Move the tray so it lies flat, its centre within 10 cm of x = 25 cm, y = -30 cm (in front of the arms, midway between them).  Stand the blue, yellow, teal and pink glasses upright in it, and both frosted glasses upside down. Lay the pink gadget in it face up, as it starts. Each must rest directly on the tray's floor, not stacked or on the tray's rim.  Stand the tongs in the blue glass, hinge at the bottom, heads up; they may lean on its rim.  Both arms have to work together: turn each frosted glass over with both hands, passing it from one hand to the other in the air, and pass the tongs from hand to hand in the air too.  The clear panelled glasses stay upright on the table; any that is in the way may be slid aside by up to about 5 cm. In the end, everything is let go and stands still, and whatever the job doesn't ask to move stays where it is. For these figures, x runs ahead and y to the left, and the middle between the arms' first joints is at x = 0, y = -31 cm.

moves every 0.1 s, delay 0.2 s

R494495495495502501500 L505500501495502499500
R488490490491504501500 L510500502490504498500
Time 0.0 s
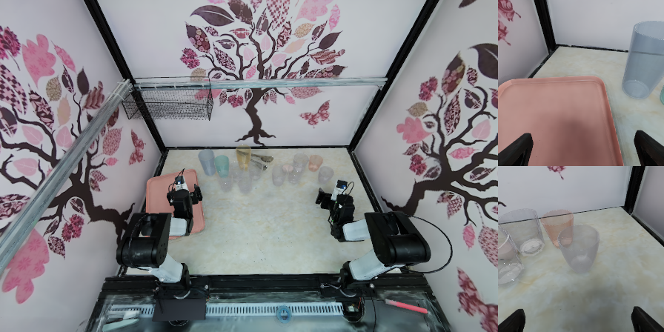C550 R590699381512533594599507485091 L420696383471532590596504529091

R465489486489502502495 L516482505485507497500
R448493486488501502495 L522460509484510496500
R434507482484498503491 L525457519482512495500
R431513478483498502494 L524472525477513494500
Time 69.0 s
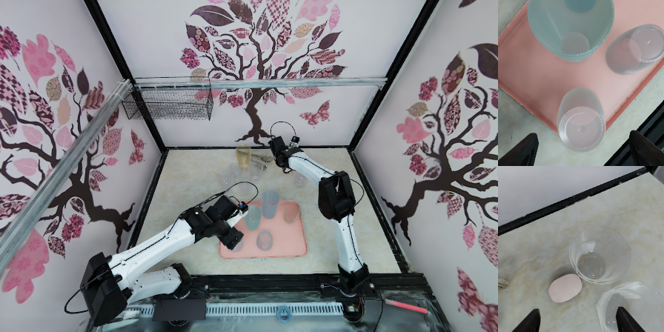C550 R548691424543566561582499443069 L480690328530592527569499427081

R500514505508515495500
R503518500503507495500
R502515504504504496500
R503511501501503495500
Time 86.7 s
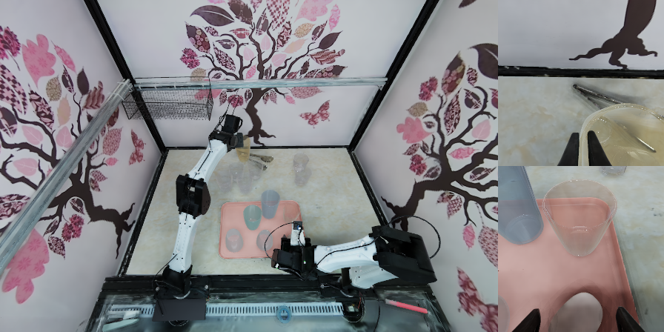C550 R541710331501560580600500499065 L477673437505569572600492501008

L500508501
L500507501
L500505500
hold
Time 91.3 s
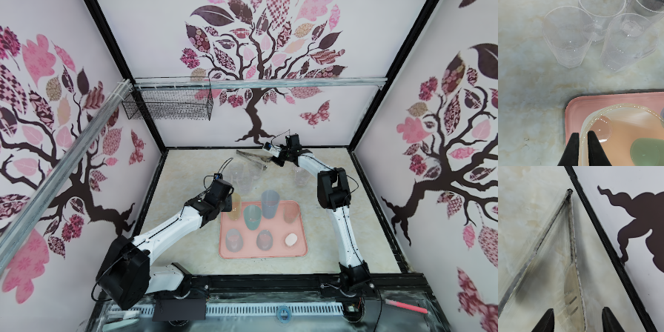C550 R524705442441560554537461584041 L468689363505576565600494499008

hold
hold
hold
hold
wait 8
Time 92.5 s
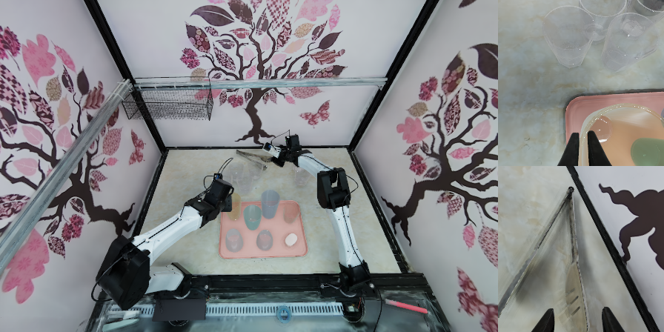C550 R524706441441561554537461584041 L468689363505576565600494499008

hold
hold
R499501502 L500499501499500500517
R498503504500501500500 L500499501499500500517
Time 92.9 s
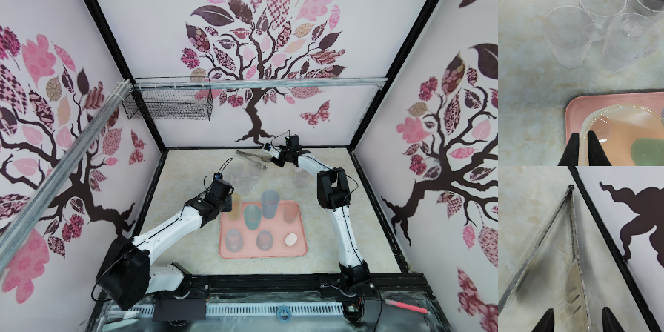C550 R524706441442561554538461584041 L468689363505576565600494499008

R493510508499502500500 L499500499499500500513
R488517511 L499501498498500501500
R483523514 L499488498
R480526512 L499475498
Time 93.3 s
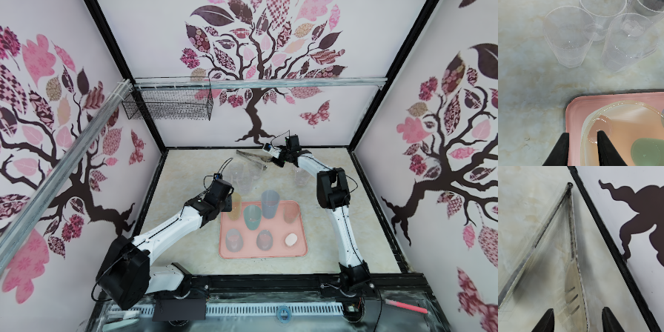C550 R524708443443561555538460584041 L468689363505576565600494499026

R477521510 L500464500
R478516508 L500462501501500499500
R484509505 L499484498
R490504504 L497504496
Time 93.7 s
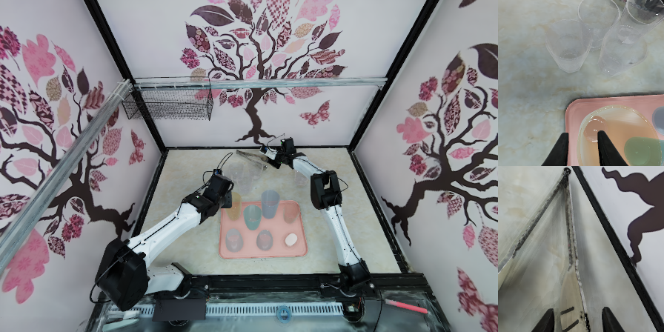C550 R519716448443561555538460583041 L469679364506575566600493499026

R497502502498501501495 L497511496496500502500
R501500502498500501495 L498510497497500502500
R501501500498500501495 L498509497497500501500
R499500500498500501495 L498509497497500501500
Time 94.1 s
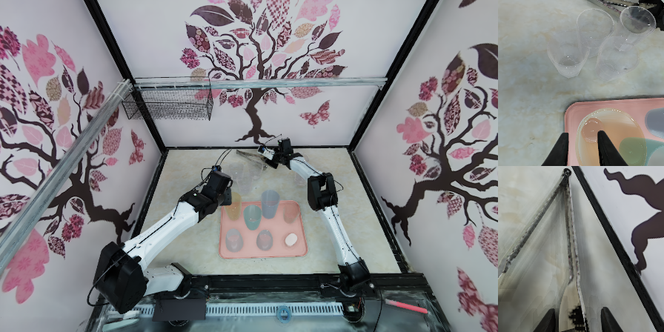C550 R518717449443561556538460583036 L468678364506574567600493499026

R497500499498499501495 L498509497497500501500
R497500499498499501495 L499508498497500501500
R497500500499499501495 L499507498
R497501499498499501495 L499506498
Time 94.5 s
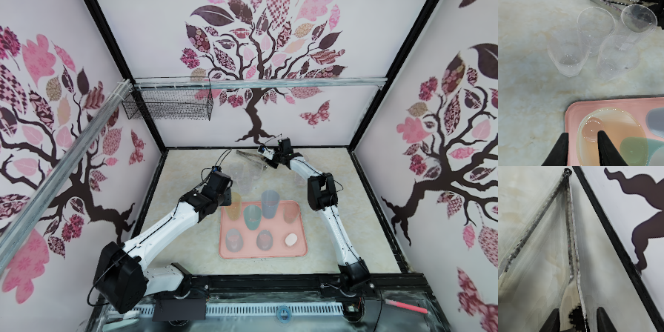C550 R518717449443561556538460583030 L468679364506575566600493499026

R498502498498499501495 L500506498
R498501498498499501495 L500505499
R498500498499500501495 L501504499
R499499499500500501495 L501502500
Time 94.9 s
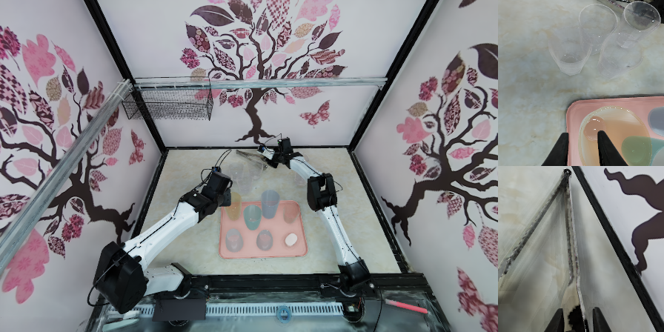C550 R518717449443561555538461584023 L468680364505576565600494500026

R499500500500500501495
R500500500500500500495
R500500500500500500495
R500500500500500500495
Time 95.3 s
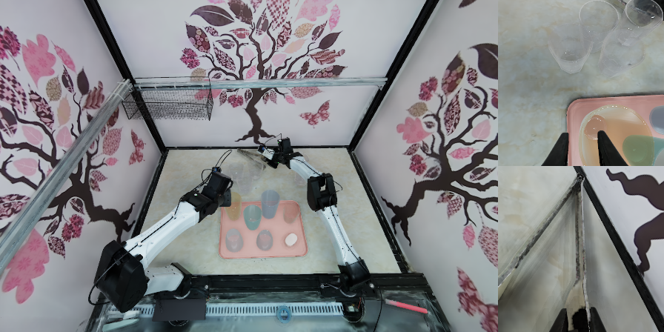C550 R517717449442561554538462584018 L468680363505576564600494500026

R501500501501501499495
R502501501501501499508
R502501501
R503502501
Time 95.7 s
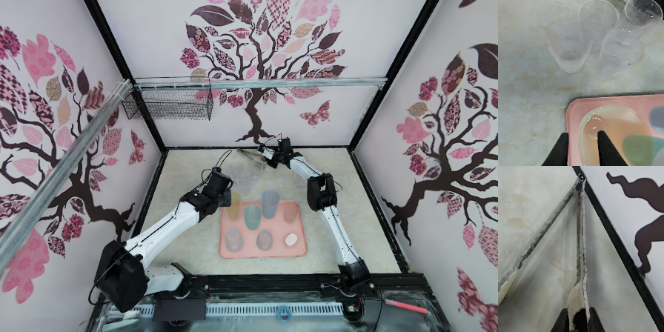C550 R517716449441560554538462584017 L468680363505576564600494499026

R502502500
R502502500
R502502500
R502503499
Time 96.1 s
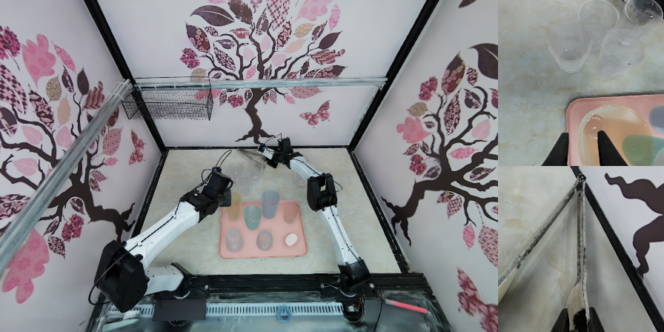C550 R517716449441560554539462584017 L468680363505576564600494499026

R502502499
R503501496498500498504
R505500494497500498500
R507494490497500498500
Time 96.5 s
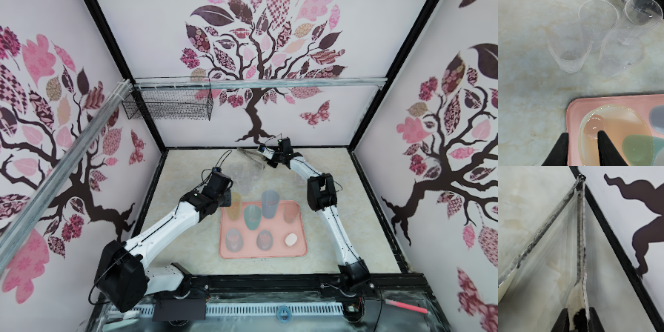C550 R517716449441560555539461584017 L468680363505576564600494499026

R510489488496500498500
R513478487496499498504
R515468488497499499500
R516462490499499499504
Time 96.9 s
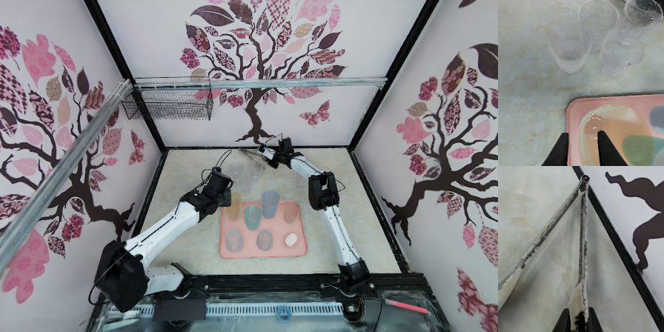C550 R518715446443562553539463584014 L468680363505576564600494499026

R516457492500499500504
R507454498504499502504
R498452503506498503504
R495458504507498504504
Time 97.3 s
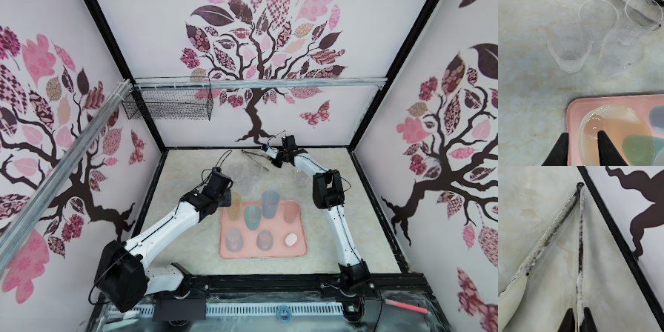C550 R523710443445566551539465586006 L468680363505576564600494499026

R493460504507498504500
R493460505507498505500
R493460505507498505500
R494460506507498504500
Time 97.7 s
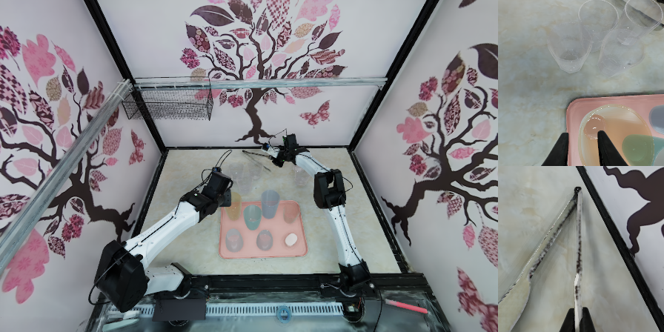C550 R524709443446567551539466586006 L468680363505576564600494499026

R494460506507498504500
R494461506507498504500
R494464506507498504500
R495475504506498504500
R496490501503498503500
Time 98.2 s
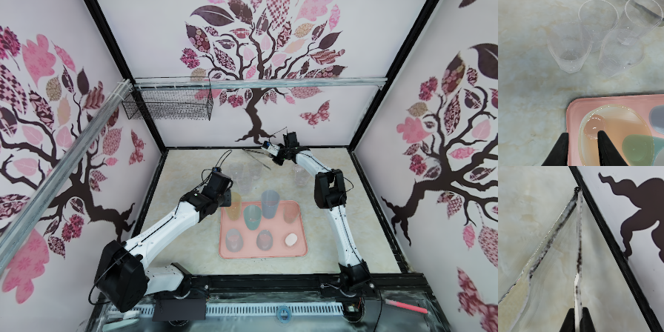C550 R524702444445564554539463584006 L468680363505576564600494499026

R497503500
R498510499
R499511499
R500511500
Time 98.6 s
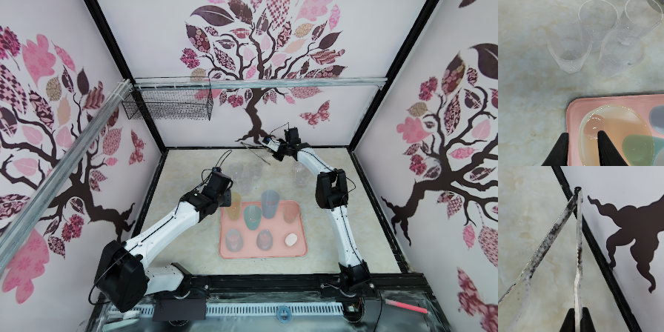C550 R522697444442560555538460583006 L468680363505576564600494499026

R500511499
R501511499
R501511499
R501509499
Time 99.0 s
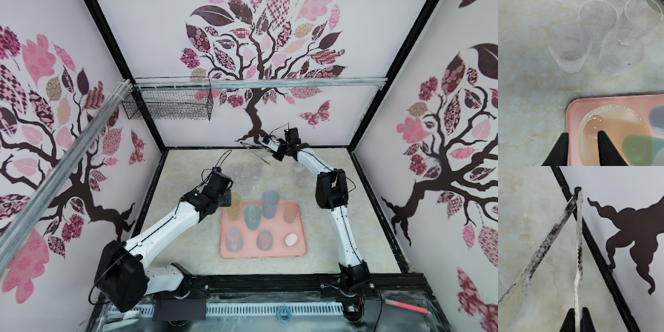C550 R522697445442560555538460583006 L468680363505576564600494499026

R500506500
R500506500
R500505500
R500505500
R500505500
R501505500
R500505500
R500504500
R500503500
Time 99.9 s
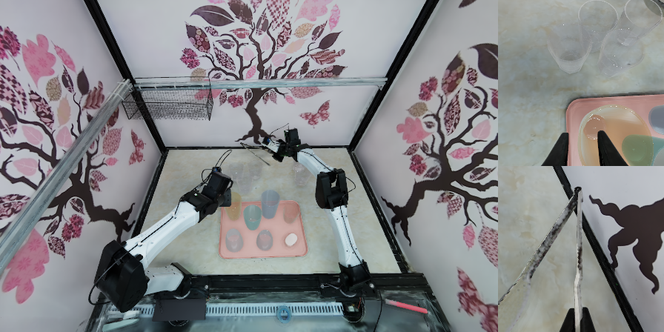C550 R522698444442560555538461584006 L468680363505576564600494499026

hold
hold
hold
hold
